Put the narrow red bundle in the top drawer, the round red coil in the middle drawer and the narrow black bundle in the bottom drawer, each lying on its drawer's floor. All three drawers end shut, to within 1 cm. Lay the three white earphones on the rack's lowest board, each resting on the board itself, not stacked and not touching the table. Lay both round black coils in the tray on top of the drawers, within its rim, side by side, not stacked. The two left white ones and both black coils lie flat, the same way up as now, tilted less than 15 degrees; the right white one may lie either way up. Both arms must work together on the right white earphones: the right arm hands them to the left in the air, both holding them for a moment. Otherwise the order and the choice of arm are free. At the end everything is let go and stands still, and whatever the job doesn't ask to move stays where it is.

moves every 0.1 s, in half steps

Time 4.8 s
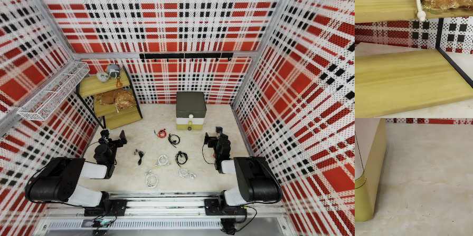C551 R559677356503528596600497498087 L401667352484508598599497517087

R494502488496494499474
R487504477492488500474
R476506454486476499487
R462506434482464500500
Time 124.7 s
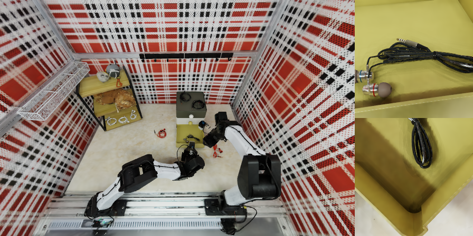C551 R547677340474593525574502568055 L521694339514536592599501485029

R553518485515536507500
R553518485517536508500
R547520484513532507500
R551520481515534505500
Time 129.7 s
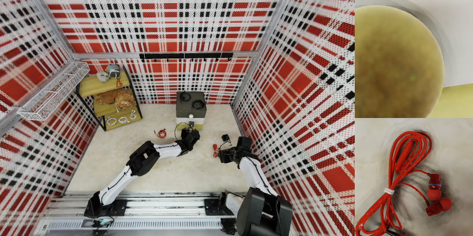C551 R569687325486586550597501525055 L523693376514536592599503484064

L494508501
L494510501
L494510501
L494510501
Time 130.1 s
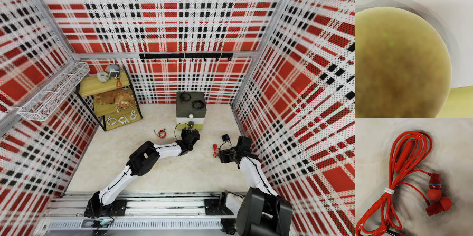C551 R569687325486586550597501525055 L523693376514536592599501484064

R494504517 L492510482
R490510535 L490508463
R487516559 L494488437500500502492
R488510579507500495500 L506442417503502497492
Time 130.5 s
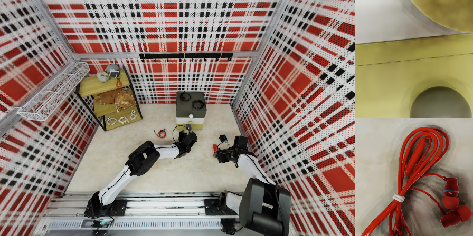C551 R566692327483588545596505527055 L517699373511539591599503486059

R500494574512502494500 L511438431502502498495
R505484577514504493500 L524410446
R504484575514506493500 L522390466501502496500
R497492575512504494500 L513382470
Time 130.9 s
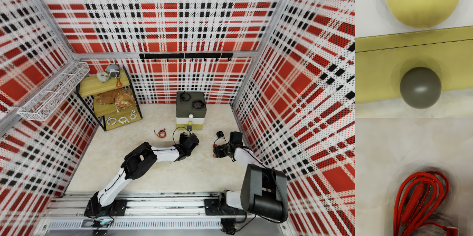C551 R565694335483588545596504528055 L518692366513539591599502485056

R498498565512504494500 L508372473496500499500
R501500558512504494500 L513368470
R503500552512504494500 L515374471496502501500
R504492546512504494500 L513406470
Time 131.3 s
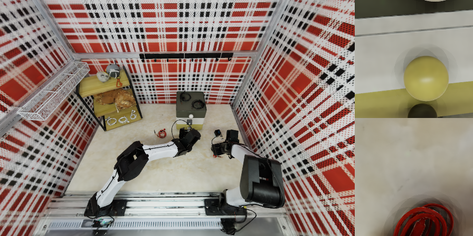C551 R564698339484588545596504527055 L518677366512541591599500487056

R505490540512504494500 L510418472495504503500
R507490534512504494500 L509430469495504503500
R505492532509504496500 L513426468497504503500
R504496528509502496500 L515418471
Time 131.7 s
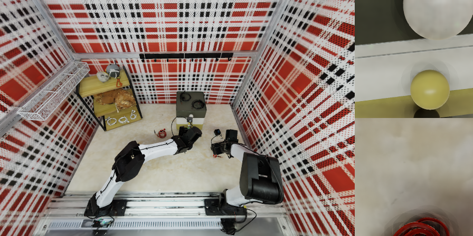C551 R564699341485587547596503527055 L517672365510544589599503488056

R503496525507502495500 L517416469500506498500
R503494523507502495500 L517424471501506496500
R503496521507502495500 L517430471501506496500
R503498521507502495500 L516434473501506496500
